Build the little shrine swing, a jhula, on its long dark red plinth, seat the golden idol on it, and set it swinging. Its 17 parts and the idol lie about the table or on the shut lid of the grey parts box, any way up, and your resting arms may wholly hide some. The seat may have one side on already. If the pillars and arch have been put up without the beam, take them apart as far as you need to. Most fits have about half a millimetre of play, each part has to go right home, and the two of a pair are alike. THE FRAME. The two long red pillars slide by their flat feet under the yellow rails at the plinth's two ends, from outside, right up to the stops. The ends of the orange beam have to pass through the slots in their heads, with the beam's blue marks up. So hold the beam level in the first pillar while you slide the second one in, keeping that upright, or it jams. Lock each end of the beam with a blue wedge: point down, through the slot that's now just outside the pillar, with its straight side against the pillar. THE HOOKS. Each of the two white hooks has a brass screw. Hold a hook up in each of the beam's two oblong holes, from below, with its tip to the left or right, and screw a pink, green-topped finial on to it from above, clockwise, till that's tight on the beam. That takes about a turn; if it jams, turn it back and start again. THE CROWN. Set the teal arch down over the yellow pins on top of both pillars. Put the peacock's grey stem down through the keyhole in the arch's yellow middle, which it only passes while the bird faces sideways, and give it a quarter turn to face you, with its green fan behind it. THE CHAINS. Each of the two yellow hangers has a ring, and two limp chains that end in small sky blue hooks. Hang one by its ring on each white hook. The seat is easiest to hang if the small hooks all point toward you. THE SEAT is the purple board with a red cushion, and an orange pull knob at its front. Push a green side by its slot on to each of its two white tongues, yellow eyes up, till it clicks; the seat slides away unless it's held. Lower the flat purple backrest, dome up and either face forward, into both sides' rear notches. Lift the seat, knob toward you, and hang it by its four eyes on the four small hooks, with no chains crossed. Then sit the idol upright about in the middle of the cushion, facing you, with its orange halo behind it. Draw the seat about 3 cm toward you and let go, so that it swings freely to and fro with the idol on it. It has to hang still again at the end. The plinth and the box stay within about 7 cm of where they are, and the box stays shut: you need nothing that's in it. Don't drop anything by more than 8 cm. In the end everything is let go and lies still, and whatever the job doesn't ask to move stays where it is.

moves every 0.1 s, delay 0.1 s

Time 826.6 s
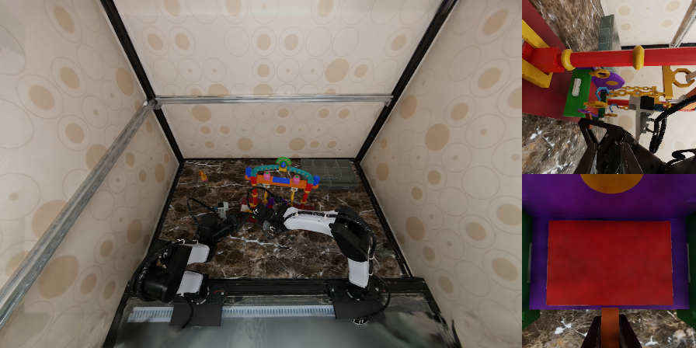C551 R518712352509587548599499483012 L486692350578519559520402505018

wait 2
R500500500
R500500501
R500500502
R500501503
R500501503
R500501503
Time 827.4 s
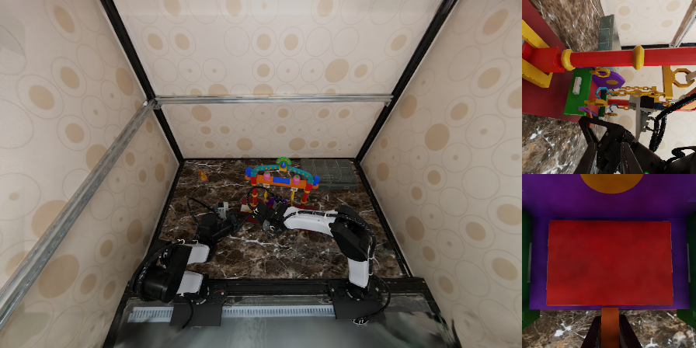C551 R518712352509587548598499482012 L486692350578519559520402505018

R499501503
R499501503
R499501503
R499501503
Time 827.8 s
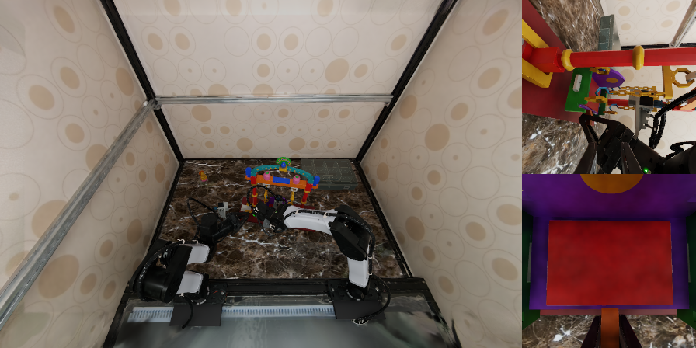C551 R519712354510587548598499482012 L486692350578519559520402505018

R498501502
R498500501
R498500500
hold
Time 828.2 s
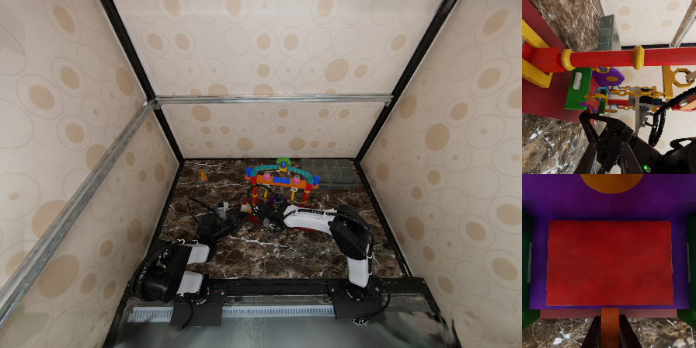C551 R519712354509587548598499482012 L486692350578519559520402505018

hold
hold
hold
hold
hold
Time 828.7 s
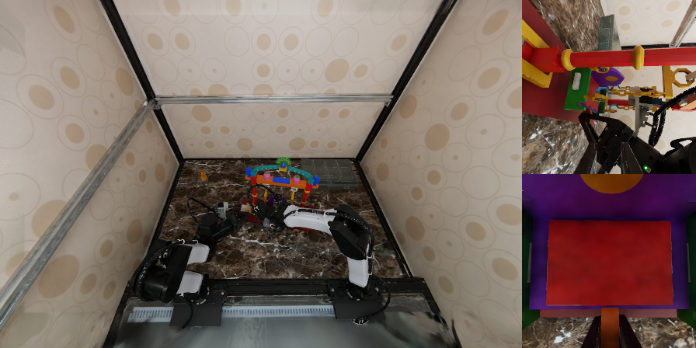C551 R518712354509587548599500483012 L486692350578519559520402505018

hold
R500500501
R500500502
R500501504
R500501505
R500502505
R500502504
R500501502
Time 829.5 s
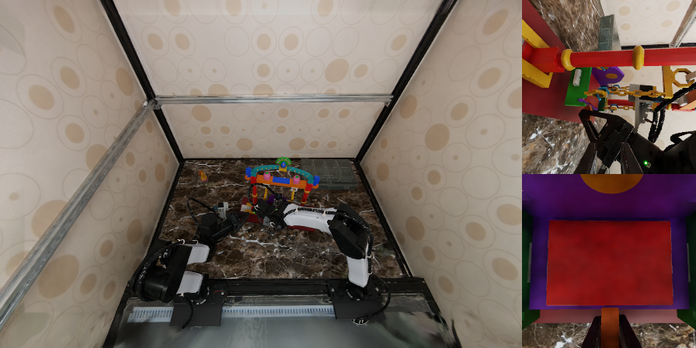C551 R518713356509587548598500483012 L486692350578519559520402505018

R499501501
hold
R499502501
R499504500
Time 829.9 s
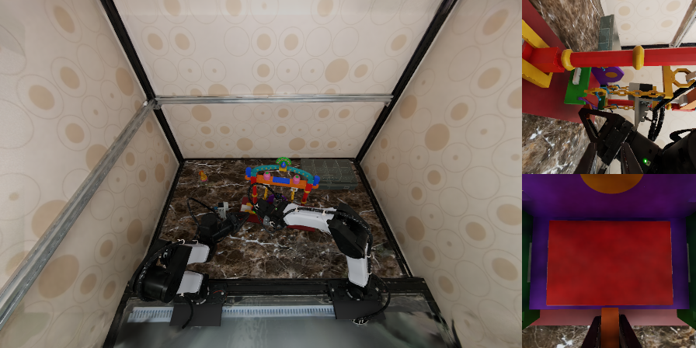C551 R518713356509587548599500483012 L486692350578519559520402505018

R499505500
R500506500
R500507499
R501506498
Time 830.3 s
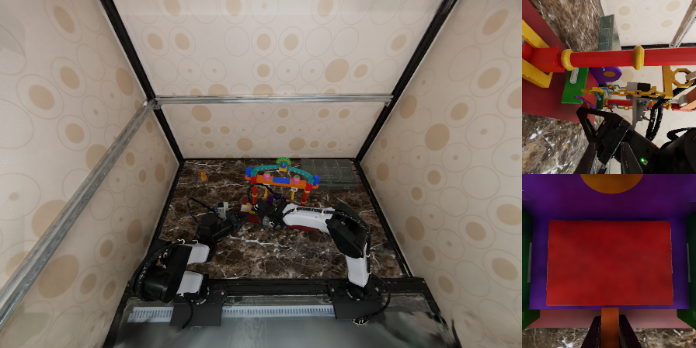C551 R518714357508587548599500483012 L486692350578519559520402505018

R502507497
R503507497
R504507496
R505507496
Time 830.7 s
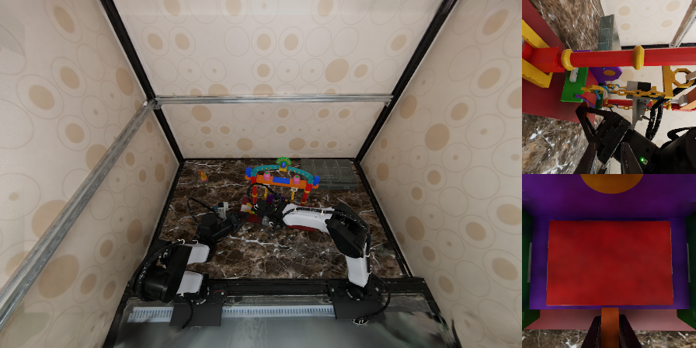C551 R517714357507587549599501483012 L486692350578519559520402505018

R505507496
R505507496
R505506496
R504505496
R502503498
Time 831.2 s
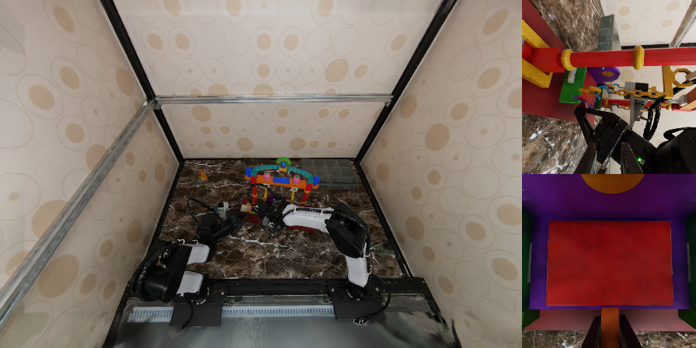C551 R518715357508587549599500483012 L486692350578519559520402505018

R502503498
R502503497
R502502497
R501502497
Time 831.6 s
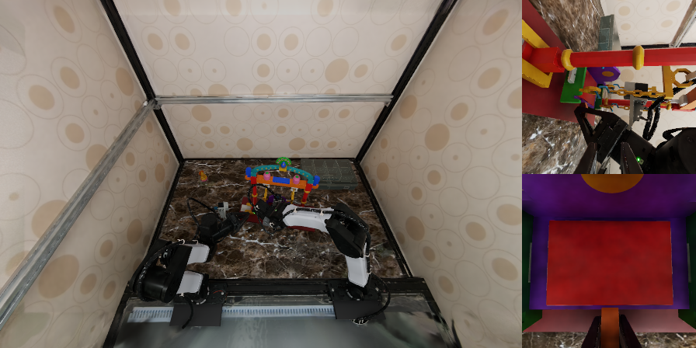C551 R518715357509587549598500483012 L486692350578519559520402505018

R501502497
R501502497
R501502498
R501502497
R501502497
R500501497
R501501498
R501501498
R501501498
R500501497
R500501497
R500501497
R501501498
R501501498499500500519
R501501498499500500519
R498490499501500502515
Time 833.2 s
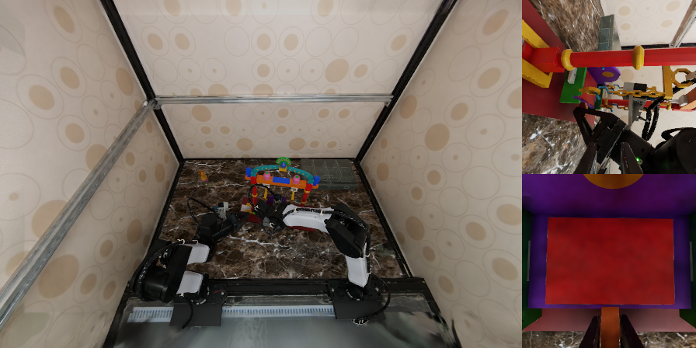C551 R519717355509588546599499483029 L486692350578519559520402505018

R493475505505501504500
R494470507507502503500
R495467508509503503500
R494462506509503503500
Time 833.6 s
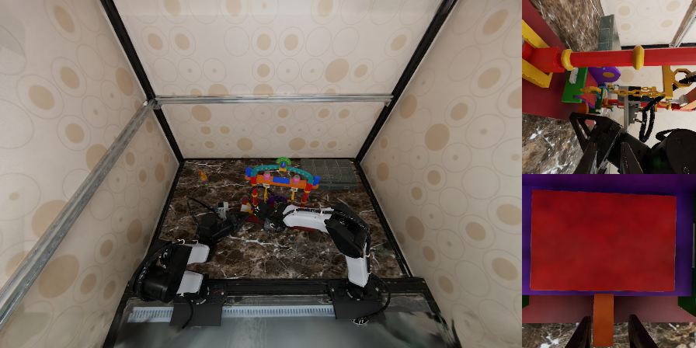C551 R520716353511590543598497483029 L486692350578519559520402505018

R494459503509502503500
R494453500509502503500
R495449497509502503500
R495449496508502502500
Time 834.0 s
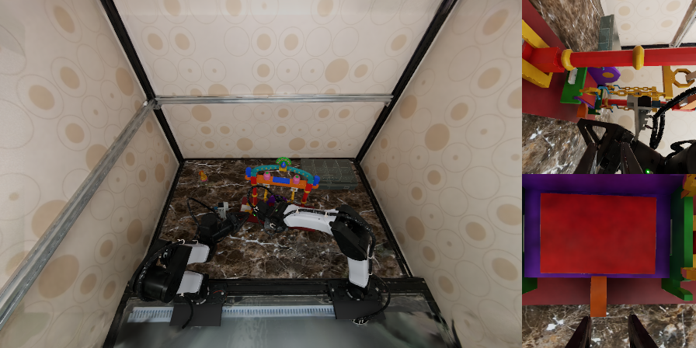C551 R519709349510590543598497483029 L486692350578519559520402505018

R495451495507502501500
R495462500508501501500
R495471504508501502500
R497477508509501502500
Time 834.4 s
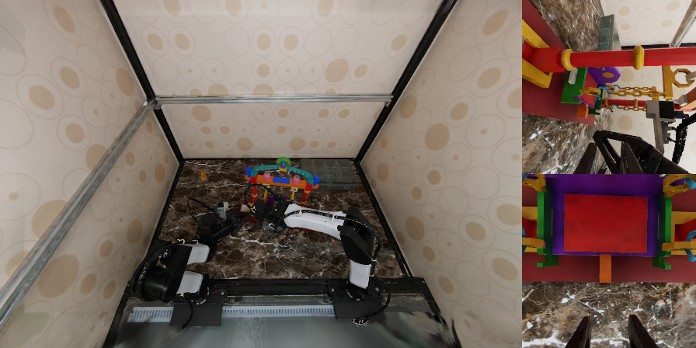C551 R518703346511590542599496484029 L486692350578519559520402505018

R496478511509502503500
R495477511509502503500
R495477511509501504500
R494477512510501504500
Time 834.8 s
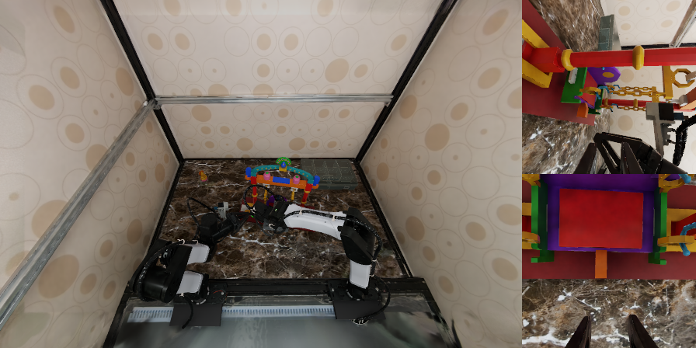C551 R519703345512590541598495483029 L486692350578519559520402505018

R493477512510501504500
R493479512509501504500
R494484510507501503500
R498492507505501502500
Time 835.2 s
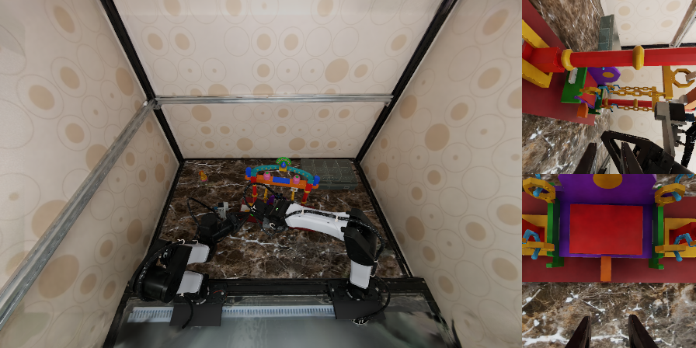C551 R517698348509588547598499483029 L486692350578519559520402505018

R500498503
hold
R501502500
R501503499
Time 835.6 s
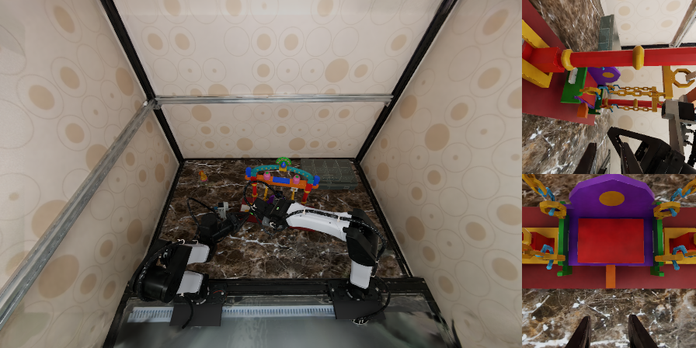C551 R517697349509587549598501482029 L486692350578519559520402505018

R501503498
R501503498
R502503498
R502503498
R501502498
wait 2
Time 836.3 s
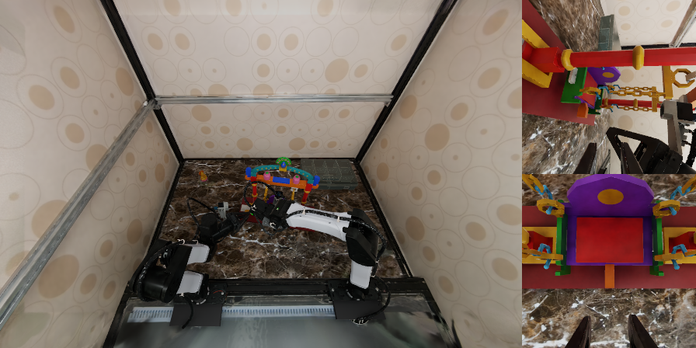C551 R517698348509587549598500482029 L486692350578519559520402505018

hold
R497501492499494501500 L492506508499497505500
R495501484498489503500 L484512516497493511500
R492491470500480505500 L470517530497488521517
R488480462501474507500 L458518541498483528517
R488474456503470510500 L446523550498479535521
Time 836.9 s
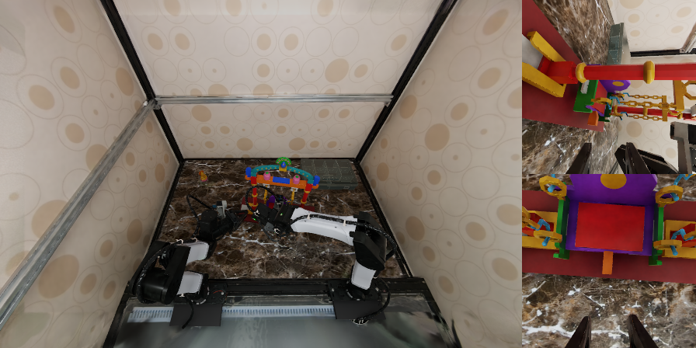C551 R517695338497586551600504499029 L479694359567531567536407508037

R488473456504469511500 L439531553495477539513
R497481470503480516500 L435534555494475542519
R501486486501491521500 L432533555494474543513
R508494504499504526500 L431528554496474543520
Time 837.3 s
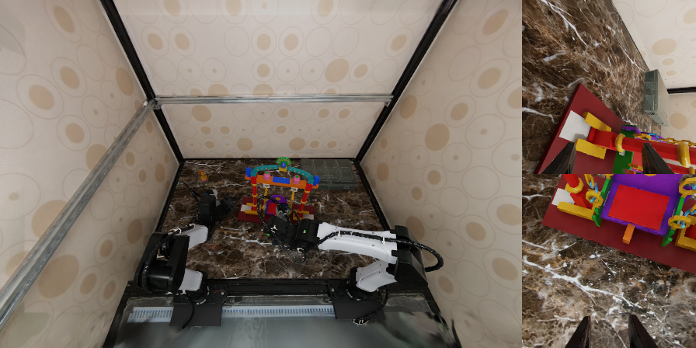C551 R520688328475582552597519517029 L463701378534552578564426521063

R511496517497513531500 L429523554497474543514
R513497522497517534500 L428518556498473543519
R514495522497518537500 L428512558500473543512
R513492519498518539500 L428511556500472543506
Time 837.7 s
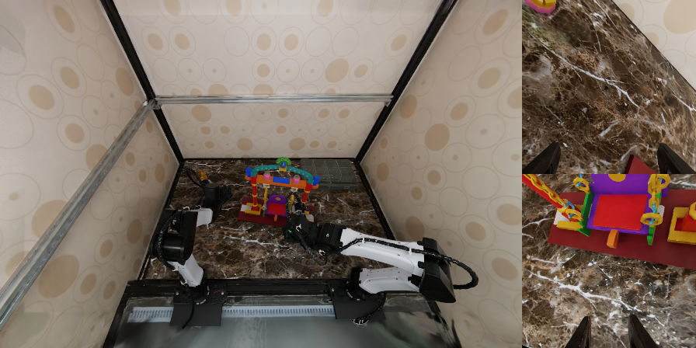C551 R531690333464574557589545497029 L446708397494558581581455538084

R514489519500517540500 L427512552499472542500
R514488518502516540500 L431513550498473541500
R516488516503515540500 L435511549498474539500
R518489514504514539500 L451507537499480530500
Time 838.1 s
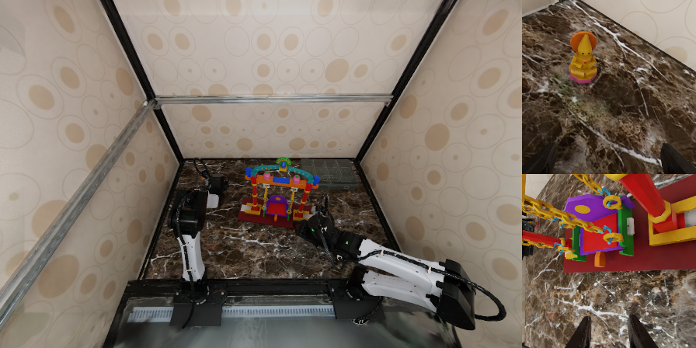C551 R542692337455560566566572480029 L431715416457550575582487556084

R520489512506513538500 L465505524499485521500
R515486510507510530500 L476499508499490513500
R510482508507508523500 L482496503500493508500
R500479507506503515500 L486496499500494505500
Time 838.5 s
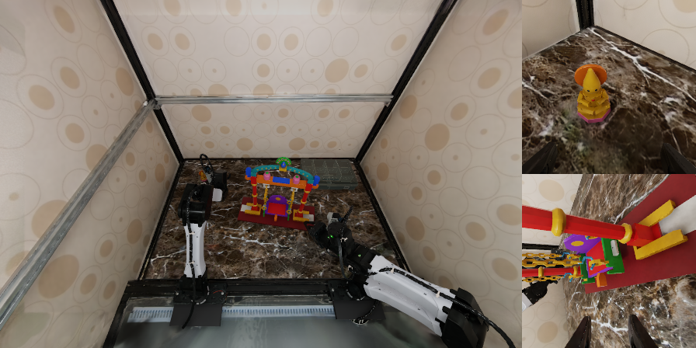C551 R551692339453545576542587474029 L426716420447545572579497561084

R496483506505500510500 L487498499500495504500
R494488505503499506500 L488498499500496503500
R493491504503498504500 L489499500500496503500
R493492503503498503500 L491499500500497502500
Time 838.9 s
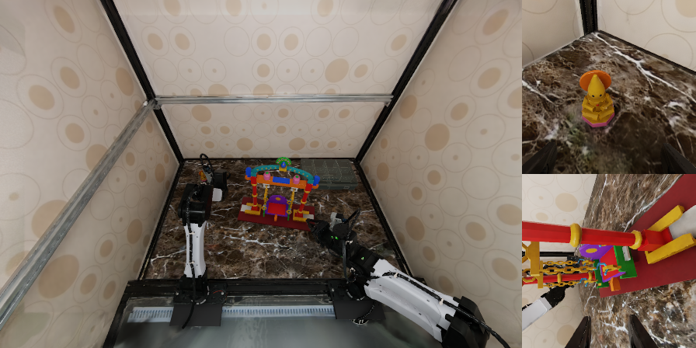C551 R551690339452542578538589475029 L424716420444543571578498563084

R494492504503498503500 L494501500
R494493503503498503500 L498502499
R496495502502498502500
R498497501
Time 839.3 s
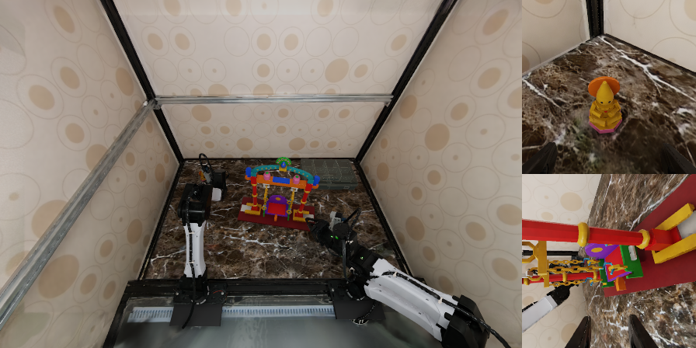C551 R550688340450538578535591478029 L423716420443543570577499564084

hold
hold
hold
R501502500
